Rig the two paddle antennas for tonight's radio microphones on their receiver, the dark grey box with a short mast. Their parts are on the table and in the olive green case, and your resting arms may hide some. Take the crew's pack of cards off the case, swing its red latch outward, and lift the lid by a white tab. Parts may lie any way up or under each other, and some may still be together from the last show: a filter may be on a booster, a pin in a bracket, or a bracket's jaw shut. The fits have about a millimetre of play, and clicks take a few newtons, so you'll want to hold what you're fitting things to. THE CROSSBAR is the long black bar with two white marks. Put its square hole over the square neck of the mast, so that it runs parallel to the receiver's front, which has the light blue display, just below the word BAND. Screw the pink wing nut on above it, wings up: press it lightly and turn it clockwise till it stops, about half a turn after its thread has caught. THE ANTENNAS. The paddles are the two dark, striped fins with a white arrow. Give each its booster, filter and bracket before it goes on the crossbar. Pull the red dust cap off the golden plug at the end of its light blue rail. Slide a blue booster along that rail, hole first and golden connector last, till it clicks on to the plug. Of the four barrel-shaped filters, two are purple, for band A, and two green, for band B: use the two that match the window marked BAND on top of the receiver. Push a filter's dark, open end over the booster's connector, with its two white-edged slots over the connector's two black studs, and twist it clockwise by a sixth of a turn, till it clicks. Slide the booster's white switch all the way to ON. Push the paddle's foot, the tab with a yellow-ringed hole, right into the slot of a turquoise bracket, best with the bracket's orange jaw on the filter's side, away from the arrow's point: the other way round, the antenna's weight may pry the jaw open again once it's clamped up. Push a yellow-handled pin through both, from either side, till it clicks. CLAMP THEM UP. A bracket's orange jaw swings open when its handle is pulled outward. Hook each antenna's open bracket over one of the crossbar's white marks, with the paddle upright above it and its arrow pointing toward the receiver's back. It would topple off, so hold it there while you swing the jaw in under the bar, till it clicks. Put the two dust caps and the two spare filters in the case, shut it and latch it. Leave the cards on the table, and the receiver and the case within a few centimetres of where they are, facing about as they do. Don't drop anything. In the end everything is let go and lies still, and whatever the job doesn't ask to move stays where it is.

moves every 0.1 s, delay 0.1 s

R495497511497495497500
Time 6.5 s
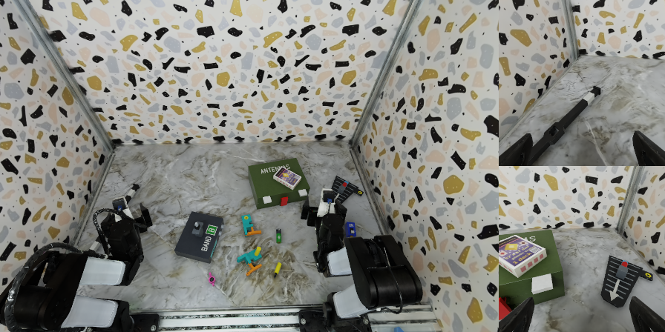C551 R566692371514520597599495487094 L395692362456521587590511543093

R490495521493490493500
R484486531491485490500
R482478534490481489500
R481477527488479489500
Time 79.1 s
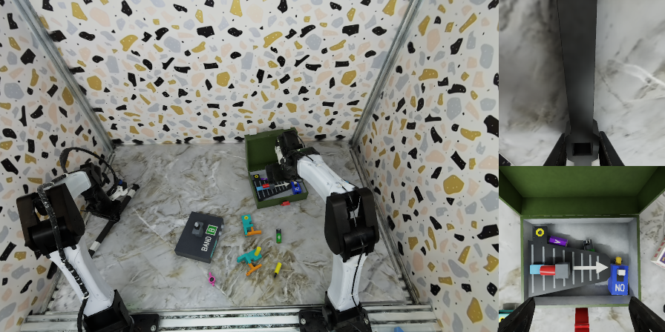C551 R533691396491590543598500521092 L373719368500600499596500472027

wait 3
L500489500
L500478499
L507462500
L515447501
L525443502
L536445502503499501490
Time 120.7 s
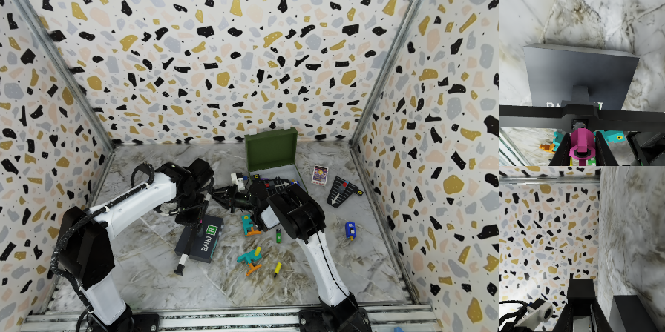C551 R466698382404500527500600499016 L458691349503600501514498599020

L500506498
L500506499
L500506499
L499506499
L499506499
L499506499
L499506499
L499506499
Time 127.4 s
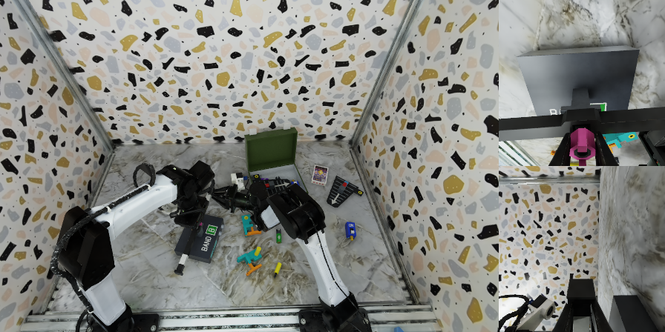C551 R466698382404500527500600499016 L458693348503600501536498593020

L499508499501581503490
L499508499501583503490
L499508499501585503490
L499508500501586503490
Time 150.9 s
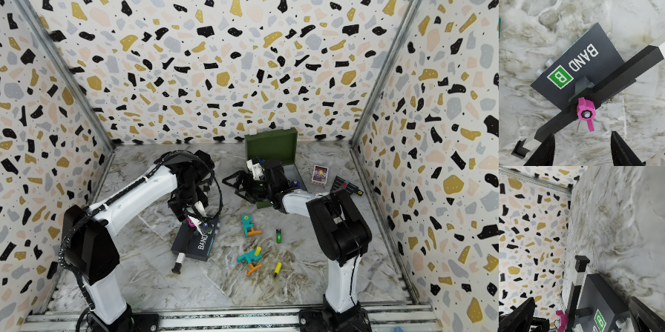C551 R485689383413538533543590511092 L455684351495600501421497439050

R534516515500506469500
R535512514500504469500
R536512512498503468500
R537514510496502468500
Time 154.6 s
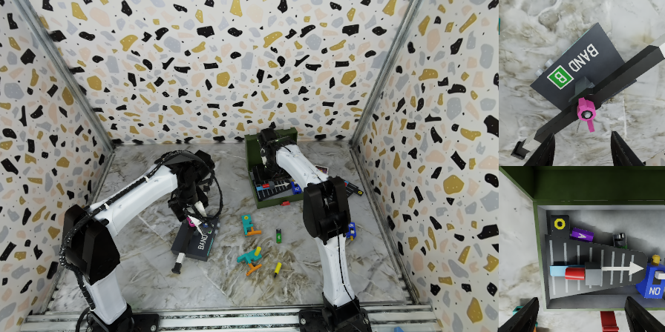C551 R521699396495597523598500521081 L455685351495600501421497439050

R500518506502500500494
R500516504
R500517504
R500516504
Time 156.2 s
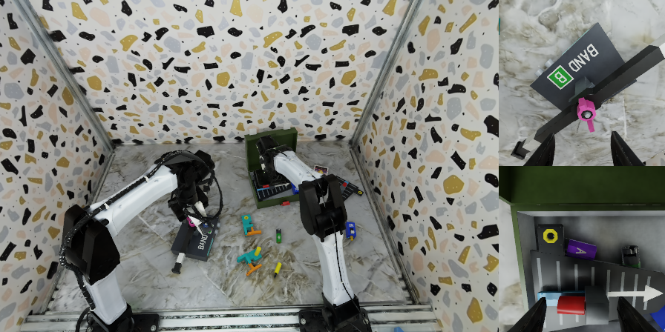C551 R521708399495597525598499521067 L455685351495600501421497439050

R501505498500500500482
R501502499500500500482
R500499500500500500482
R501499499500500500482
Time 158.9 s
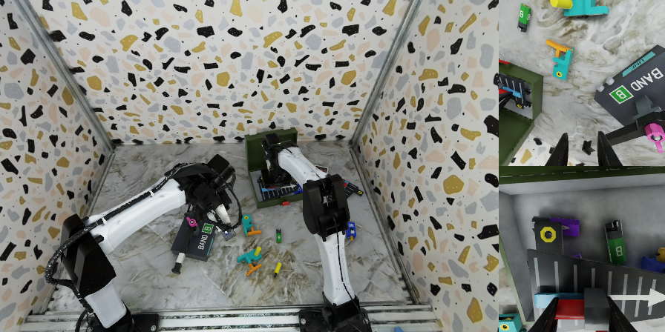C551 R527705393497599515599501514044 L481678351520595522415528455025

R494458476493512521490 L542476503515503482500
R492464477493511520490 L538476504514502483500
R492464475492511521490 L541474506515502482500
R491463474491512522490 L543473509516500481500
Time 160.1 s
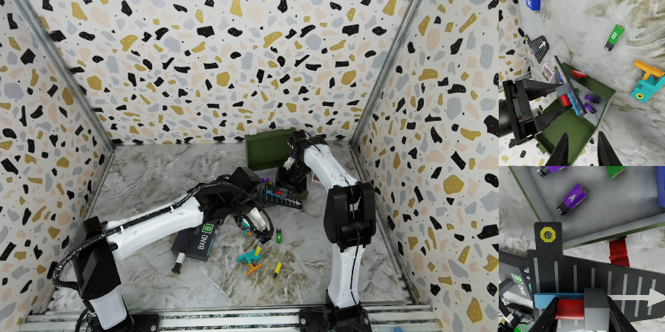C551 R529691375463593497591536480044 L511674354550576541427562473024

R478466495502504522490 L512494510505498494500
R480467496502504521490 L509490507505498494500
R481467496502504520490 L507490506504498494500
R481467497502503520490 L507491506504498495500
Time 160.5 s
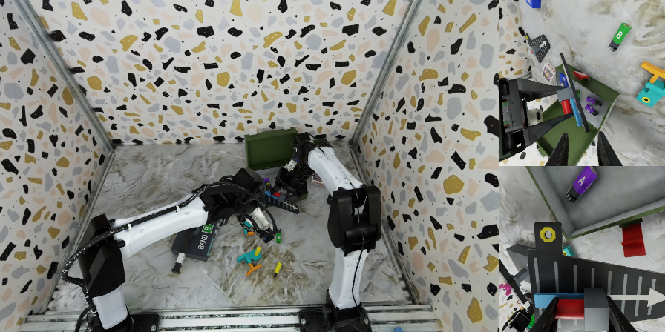C551 R527688372453588496586544475044 L513676355550575542427563473024

R481466497503503520490 L507492505504498495500
R481467497503503520490 L505493504503498496500
R483468497503502518490 L504495503502499497500
R484469500504502516490 L502497501
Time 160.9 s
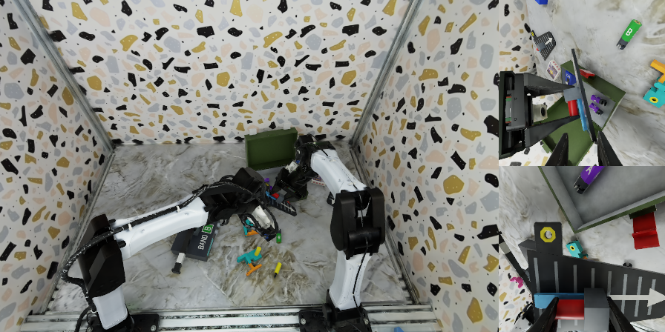C551 R525687370446584496581551471044 L515674357552573545430566474024

R486471502504501514490
R487473502504501513490
R488473502504500512490
R488473502504500512490
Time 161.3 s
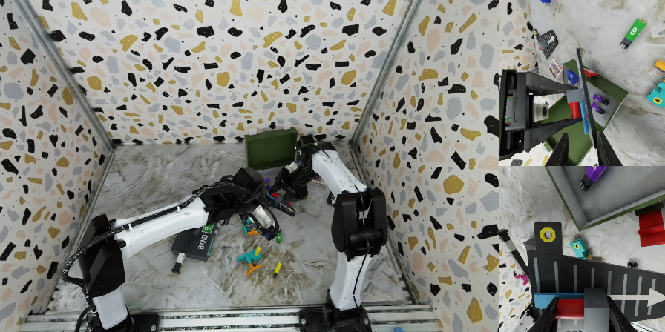C551 R524686370444583497579553471044 L515674357553572545431567474024

R489475502503500511490
R490480502503500509490
R492486502502500507490
R494491501501500504490
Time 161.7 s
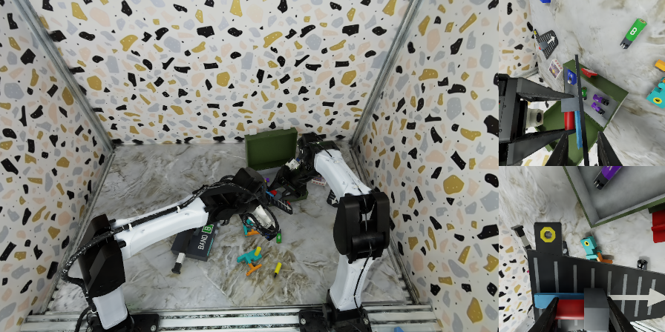C551 R523681370438579499576559472044 L515674357553572545431567474024

R496494502
R498497501
hold
R500502499
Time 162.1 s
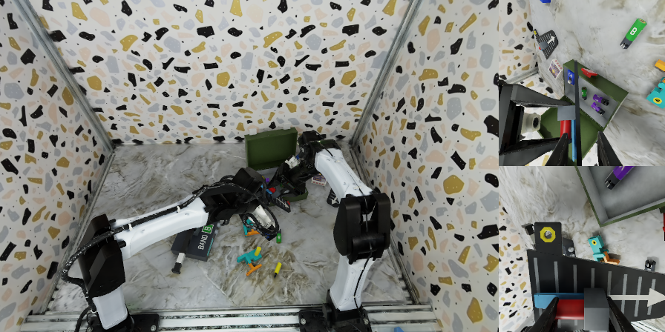C551 R522678371436577501573562472044 L515674357553572545431567474024

R500503499
R500503499
R500502499
R500503499
R501502499
R501502499
R501502500
R500502499
R501502499 L504500507502501498500
R501502500 L508500513503502497500
R501502500 L508500514503502497500
R501502500 L510505515503503497500
R501502500 L510510518503502497500
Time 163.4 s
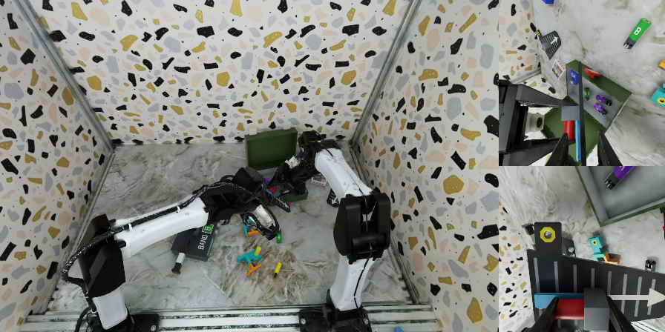C551 R522678371436576501573562472044 L516673358555570546431569476024

R501502500 L509510517502502498500
R500502500 L509511515
L510510512
R501502500 L510508512
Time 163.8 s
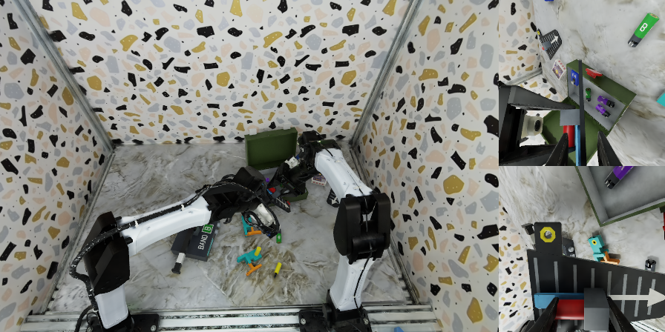C551 R522678371436577500573562472044 L517676360555570545432569477024

R501502500 L510508513
L511506513502501498500
L511506513502501497500
L510503513502501497500
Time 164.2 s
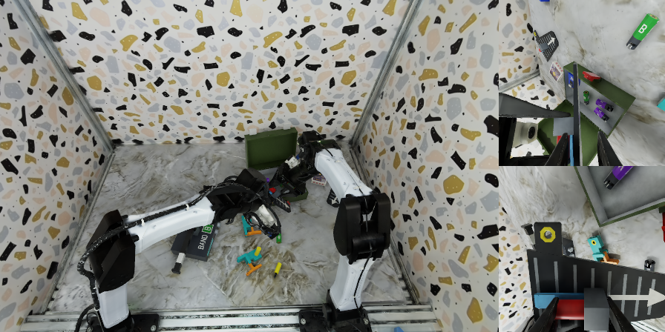C551 R522679371436577501574562472044 L518679361555570545431569477024

L509500512503501497500
L507499511502501498500
L506499511502501498500
L506499510
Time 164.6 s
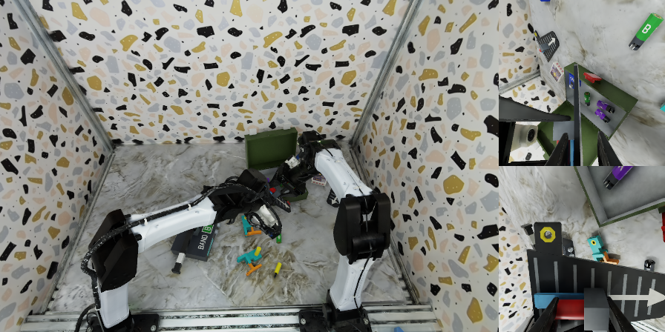C551 R522679371436577500574562472044 L519679361556570545432569477024

L506499510
L505499509
L503498505502500498476
L502498502501500499476
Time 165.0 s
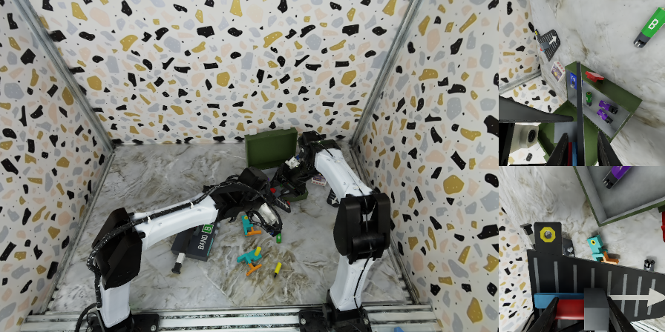C551 R522679371436577500574561472044 L520680363556569545432570478017

L502498500501500499492
L502498499
L502498499
L502499499
L502498500
L501498500
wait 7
R500500499499500500514
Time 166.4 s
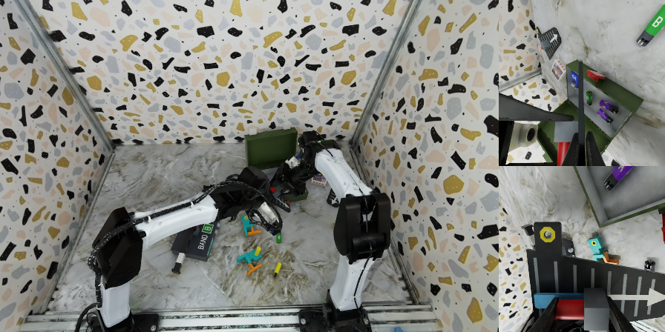C551 R522679371436577501573562472044 L520680364557569546433571477005

R500500499499500500514
R500500500500500500511
hold
L500499500498498499496
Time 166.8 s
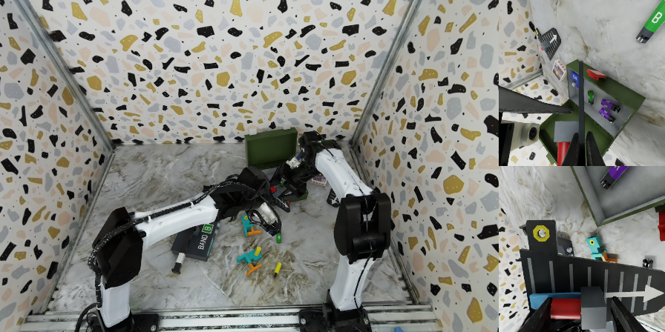C551 R522679371436577500574561471057 L520680364557568546431570480005

L500499500498498499496
hold
hold
hold
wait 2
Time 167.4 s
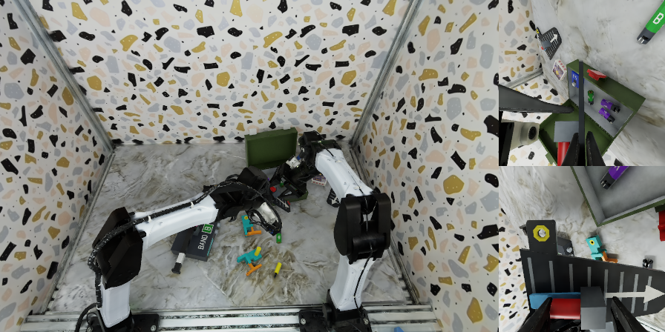C551 R522679371436577500574561471057 L520680364557568546432571479005

R506491500
R513483500
R518470498501497501500
R522460495502495502500
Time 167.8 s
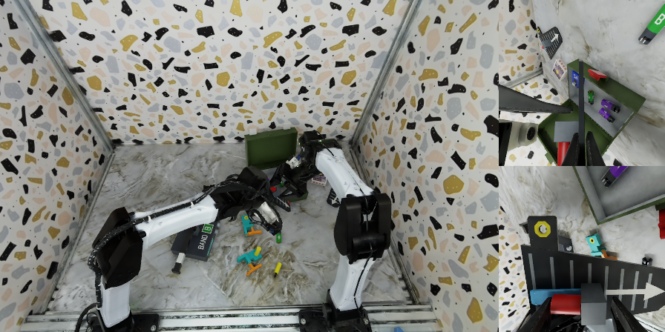C551 R523677370436577500574561473057 L520679364557568546433571479005

R517471494501496502500 L491499490497501500496
R510486492498497502500 L483497480494503500496
R498494485498494503500 L474494469491504500496
R490490482501490505500 L468490460489506500496
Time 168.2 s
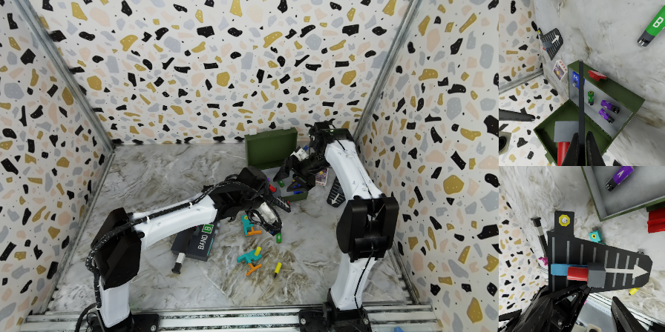C551 R528669370436577500575562478057 L519679363558568545433571478005

R486487480503487506500 L467488458489506500496
R481486476505486507491 L465492458488506500496
R478485473506485507491 L463500457486505501496
R478484471507485507482 L461505457485505502496
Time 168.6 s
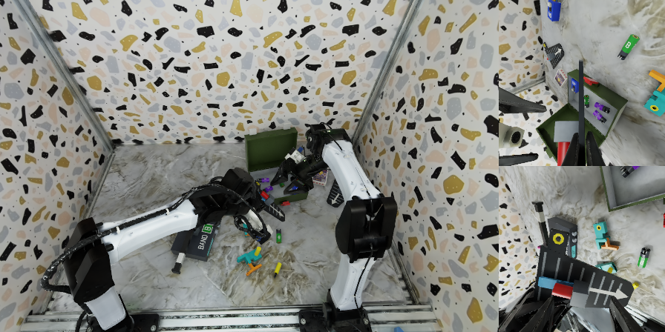C551 R524668365434575494575565488051 L512673352562569537434571476005

R478483472508485508484 L461505456485505503496
R478484472507485508490 L462504455485506502496
R479486473507485508500 L462504455485506502496
R479487473507485508500 L462505454484506502496
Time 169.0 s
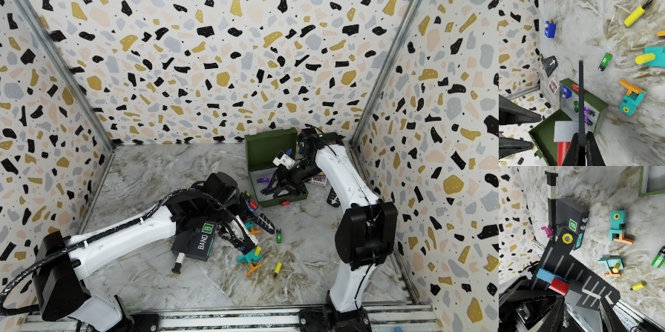C551 R517666358431572488572569505034 L502670341564572527434570472005

R479487472507485508500 L462507453484506503496
R479486473507486508500 L462508453484506503496
R478486474507486509500 L461509451483506503496
R479486474508486509500 L461509451483506503496
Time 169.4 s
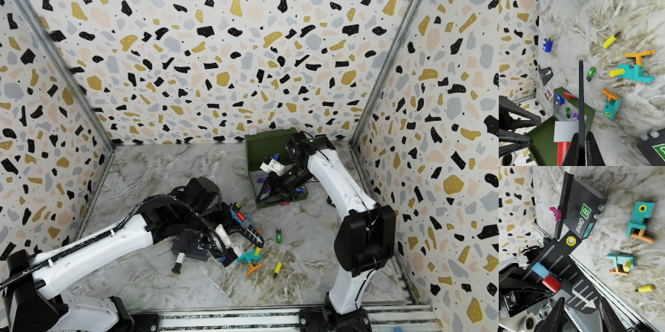C551 R510664350430569480566572520034 L493667330566573518434568469005

R479487475508486509500 L462509451482506503496
R479487476508485509500 L463510450482507503496
R478486476508485509500 L463511449481507503496
R479487476507486509500 L463512449481507504496
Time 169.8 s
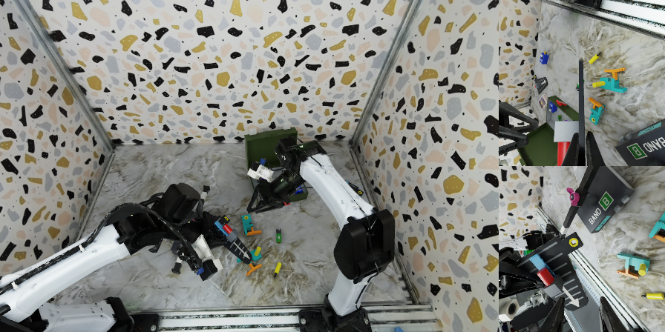C551 R503663342430567473558574535034 L484664319568573508433566465005

R476487472508484510500 L472513460484505504496
R474487468509483511500 L481515471487504504496
R479488474507486509500 L488517481490503505496
R480491476506489509500 L490518485491503505496
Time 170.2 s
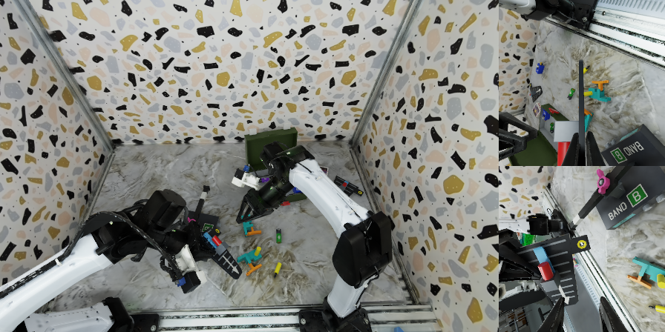C551 R495662334432564465545575549034 L478663312569573501433564462005

R482493480505491508500 L491516487492502504496
R482495480505492508500 L492515487492502504496
R482494481504493507500 L493512489494502503496
R488493488503495507500 L496506493496502502496
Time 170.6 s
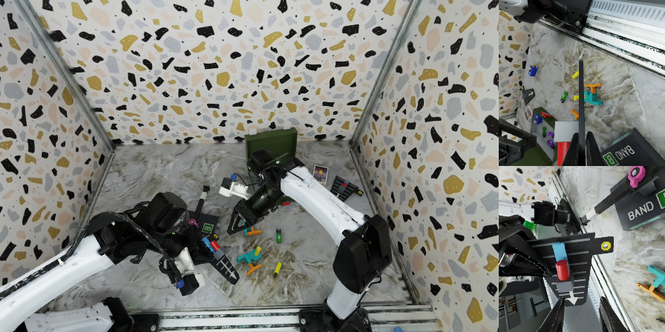C551 R489662327433563460536574557034 L476666309566575496431560460005

R490494492502498506500 L498502496
R492495494501500505500 L499501498
R492497493500500504500
R492496494500501504500
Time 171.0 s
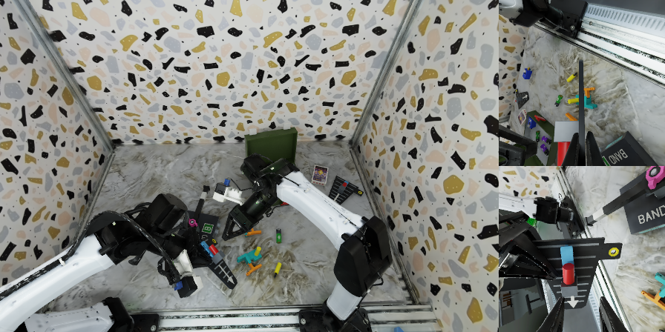C551 R486664324434562459532574560034 L476667308565575493430557458005

R493495495500501503500
R493495495500501503500
R493495494500501503500
R495495496500501503500
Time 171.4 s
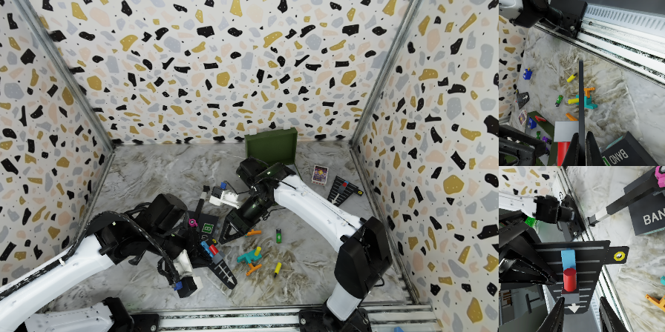C551 R484665322434562458531574560034 L476667308565575493429558459005

R498494497500502503500
R499492499500502503500
R500492499500502503500
R500491499
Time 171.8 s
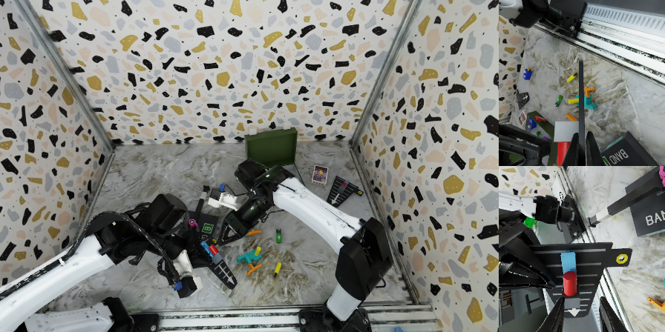C551 R483666321433562458531574560034 L476667308565575493429558459005

R500492499
R500493498
R500495499
hold
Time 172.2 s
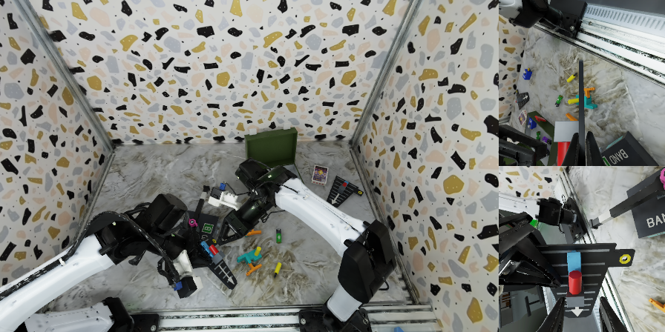C551 R483664321432561459530574560034 L476667308565575493429558459005

hold
hold
hold
R492502499500500501500
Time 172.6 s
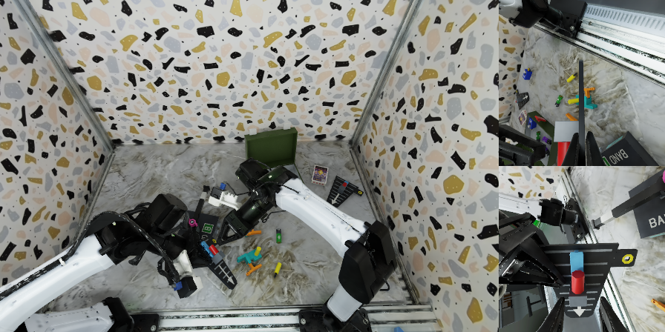C551 R483663321431560459530575560034 L476667308565575493429558459005

R486504498500500502500
R485504498
R486506497
R488506498
